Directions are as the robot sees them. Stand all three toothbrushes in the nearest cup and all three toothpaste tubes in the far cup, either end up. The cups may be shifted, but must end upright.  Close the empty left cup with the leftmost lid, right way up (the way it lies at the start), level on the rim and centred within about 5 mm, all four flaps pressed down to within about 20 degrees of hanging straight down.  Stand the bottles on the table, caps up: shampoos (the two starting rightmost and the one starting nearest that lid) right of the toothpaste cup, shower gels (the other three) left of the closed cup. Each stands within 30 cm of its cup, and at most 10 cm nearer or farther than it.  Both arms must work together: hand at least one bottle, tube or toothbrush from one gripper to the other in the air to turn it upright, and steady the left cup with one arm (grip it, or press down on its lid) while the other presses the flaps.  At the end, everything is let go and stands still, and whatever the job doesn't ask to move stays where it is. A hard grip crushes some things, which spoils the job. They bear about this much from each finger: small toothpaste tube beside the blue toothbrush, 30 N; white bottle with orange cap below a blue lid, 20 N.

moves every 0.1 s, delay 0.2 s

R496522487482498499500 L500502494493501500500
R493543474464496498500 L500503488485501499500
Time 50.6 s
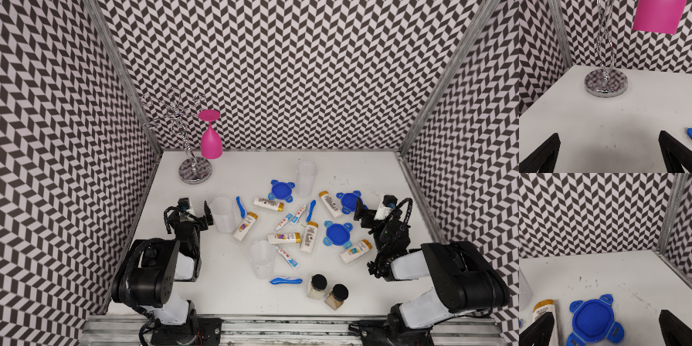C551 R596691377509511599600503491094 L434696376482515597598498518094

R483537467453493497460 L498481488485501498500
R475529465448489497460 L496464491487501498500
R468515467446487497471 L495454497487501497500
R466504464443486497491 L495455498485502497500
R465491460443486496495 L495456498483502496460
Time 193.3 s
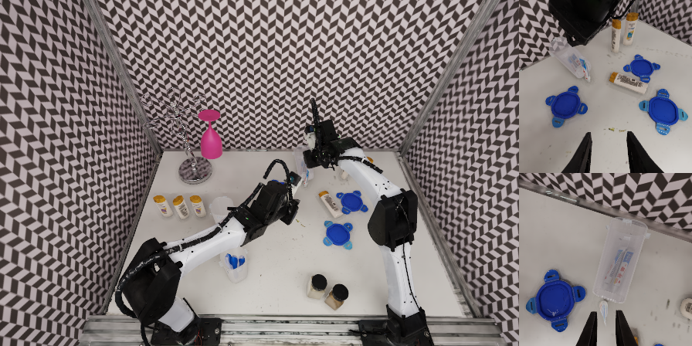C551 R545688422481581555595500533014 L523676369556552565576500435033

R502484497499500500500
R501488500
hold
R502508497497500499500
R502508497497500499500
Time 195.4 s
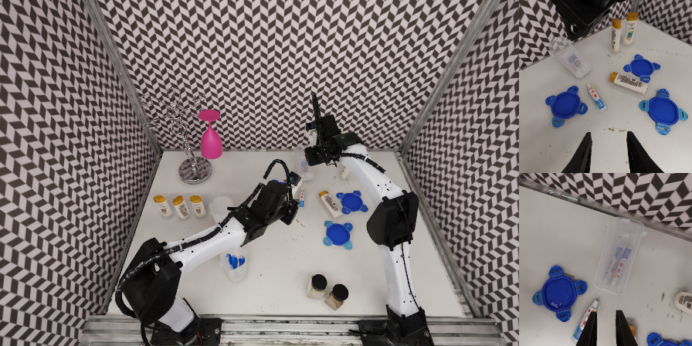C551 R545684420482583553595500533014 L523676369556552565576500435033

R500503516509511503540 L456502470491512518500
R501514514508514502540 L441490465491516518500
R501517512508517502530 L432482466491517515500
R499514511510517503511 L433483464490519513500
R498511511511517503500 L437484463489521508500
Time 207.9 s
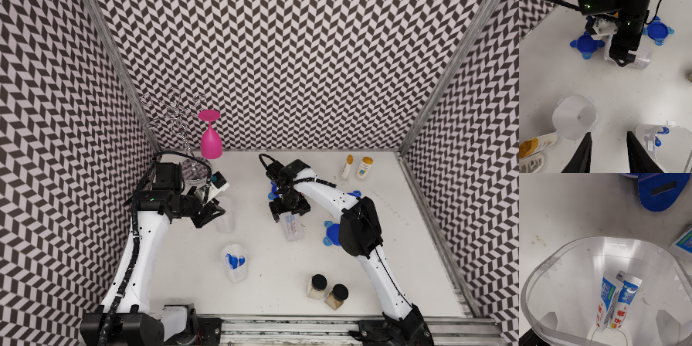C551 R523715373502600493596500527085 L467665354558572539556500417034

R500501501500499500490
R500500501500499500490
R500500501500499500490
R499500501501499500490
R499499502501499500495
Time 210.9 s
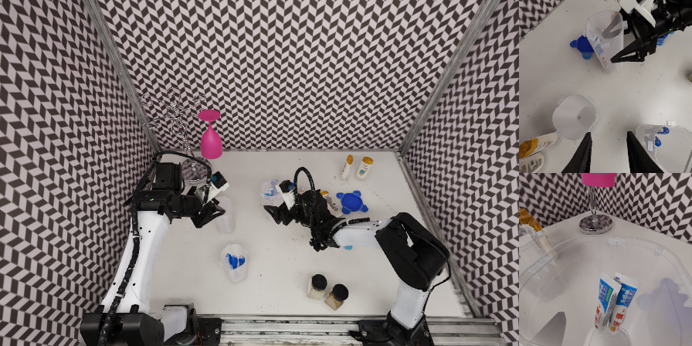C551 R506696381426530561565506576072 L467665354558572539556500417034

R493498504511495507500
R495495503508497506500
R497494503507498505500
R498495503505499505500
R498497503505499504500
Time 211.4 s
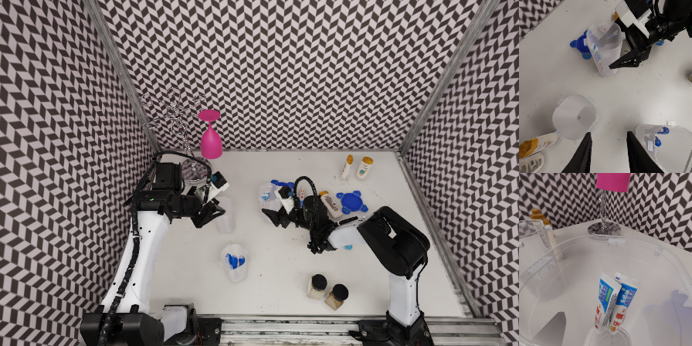C551 R504698381422522558560502580072 L467665354558572539556500417034

R499499503504499504500
R499500503503499503500
R499499503503500503500
R499495502503500503500
R498492501503500503500
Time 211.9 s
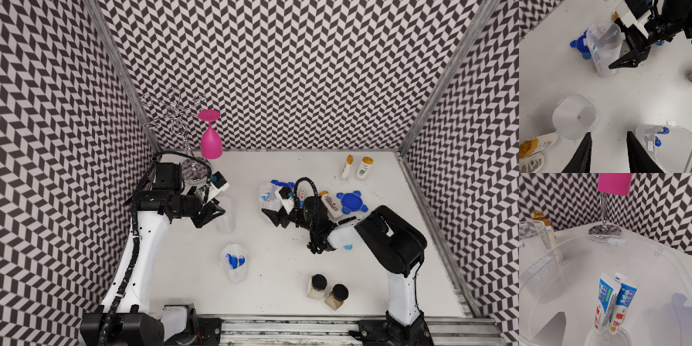C551 R504699381421520558560502580072 L467665354558572539556500417034

R499494500
R499498500
hold
hold
R500502499
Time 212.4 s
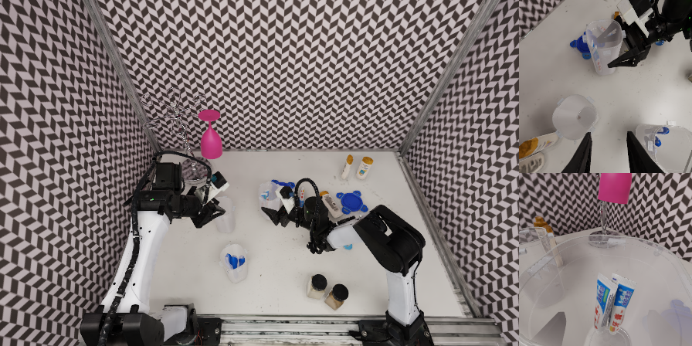C551 R504697382421516559560500580072 L467665354558572539556500417034

R500502499
R500502500
R500502500
hold
R500502499
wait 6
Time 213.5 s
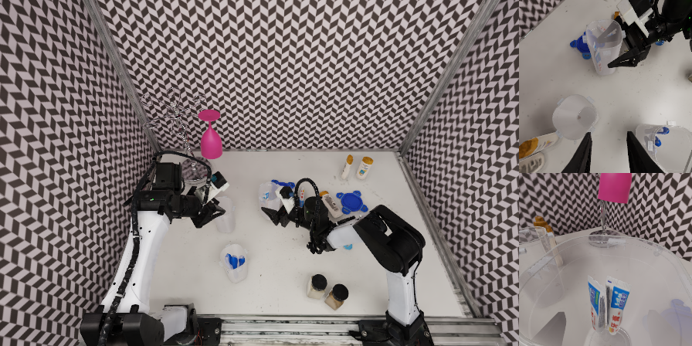C551 R504697382421516559560501580072 L467665354558572539556500417034

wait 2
R500500501501500501500
R500500501503500502500
R499507501
R499514500502500501500
R500516500
R500513501501500500500
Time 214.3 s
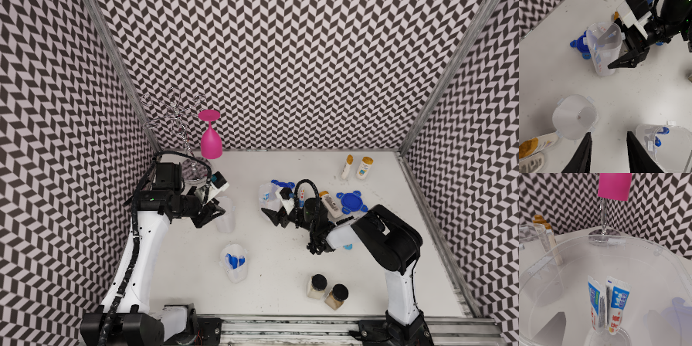C551 R504701382421517559560501580072 L467665354558572539556500417034

R500506501
R500506501
R499506501
R500506500
R500506500
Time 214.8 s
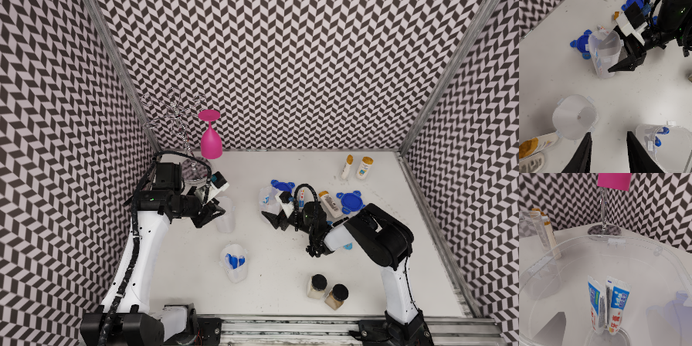C551 R504704382421516559560500580072 L467665354558572539556500417034

R500506500
R500506500499500499522
R500505500499500499522
R501499499500500499514
R502492498501499500500
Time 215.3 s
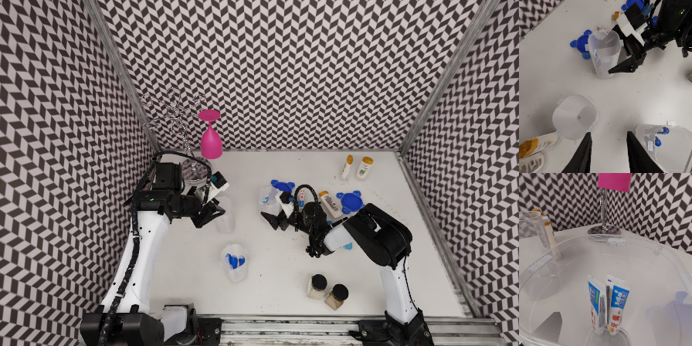C551 R504704382421516559560500580093 L467665354558572539556500417034

R508489493
R514485489
R520475485
R521463486504499503500
R526468483499501500500
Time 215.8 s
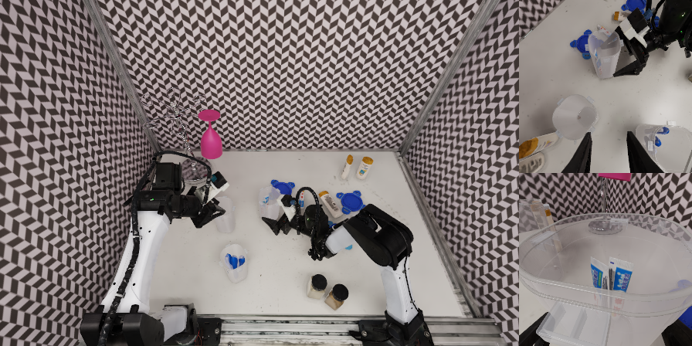C551 R508707378421519558559502580093 L467665354558572539556500417034

R531481480492502497500
R539503480476508491500
R545520482463513487500
R547526487455520484500
R549531490451525482500
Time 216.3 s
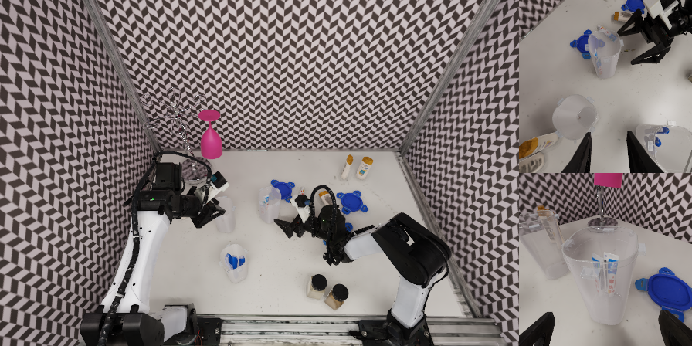C551 R519699372425529559564509577093 L467665354558572539556500417034

R549525494452529481495
R550517495454531480495
R551507496458532480490
R550500496462532479490
R545503501464531478490
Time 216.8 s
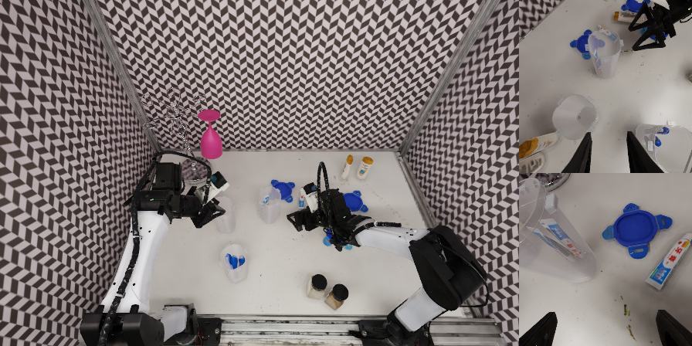C551 R533704374452570553587527542085 L467665354558572539556500417034

R541513506464530477490
R533527514464529475490
R528532519466527473490
R517528527473523477490
R510523531479519480490
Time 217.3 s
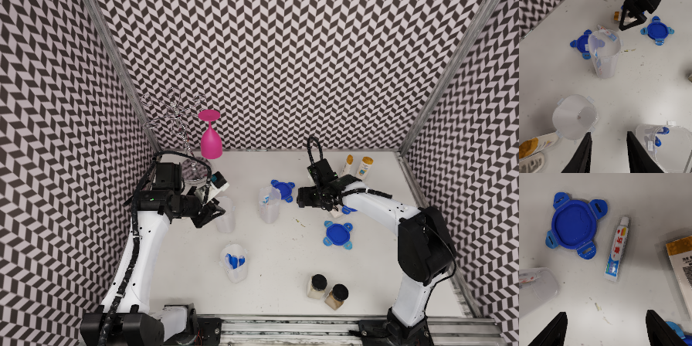C551 R541706388486593534599515501065 L467665354558572539556500417034

R507512527488513487490
R504504525495509492490
R510499505496506494490
R511496497497504495490
R513498490496503495490
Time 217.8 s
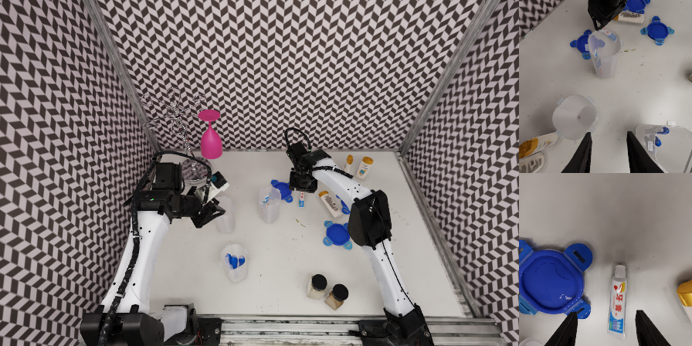C551 R537713406499596527599505485046 L467665354558572539556500417034

R512498491496502495491
R511497492496501496495
R511497492497501496500
R509497495498501497500
R506497497
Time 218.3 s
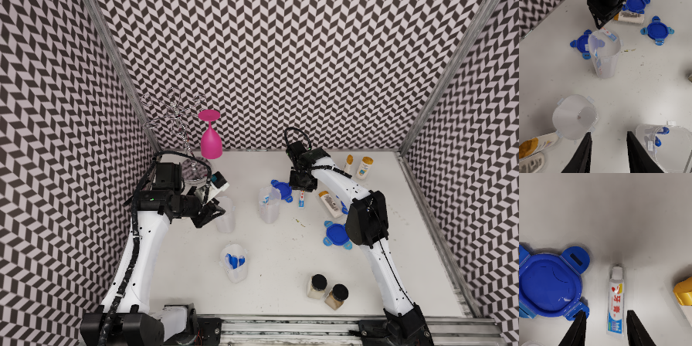C551 R538713404502597524599502483034 L467665354558572539556500417034

R504497498
R501496499
R500496500
R499496501
R499496501
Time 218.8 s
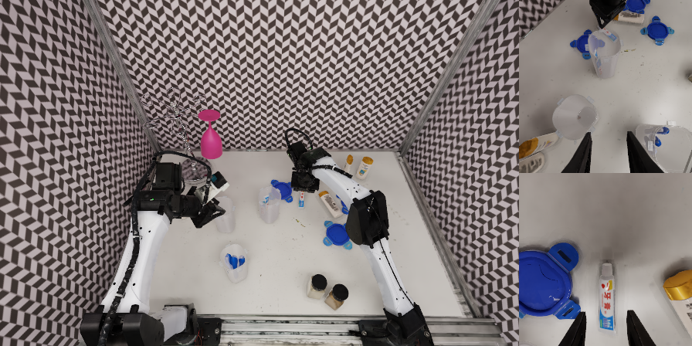C551 R540713403505597522599499483034 L467665354558572539556500417034

R499496501
R499496501
R499496501
R499496501
R499496501
R499496501
R499496501
R499497501
R499496501
R499497501
R499497501
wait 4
